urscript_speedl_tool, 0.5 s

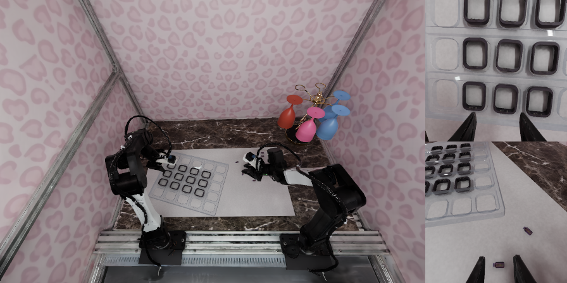R 127 825 444, -77 54 35, 42 1 91, 32. L -295 814 464, 33 94 -4, -23 4 -97, 48. Camera 887, -4 79 61, 100 5 0

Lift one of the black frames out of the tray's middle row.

speedl(in_tool([0.000, 0.000, 0.000, 0.00, 0.00, 0.00]), a=5) # right
rq_move(174) # right
speedl(in_tool([0.001, 0.000, 0.000, -0.01, -0.01, 0.01]), a=5) # left
rq_move(125) # left
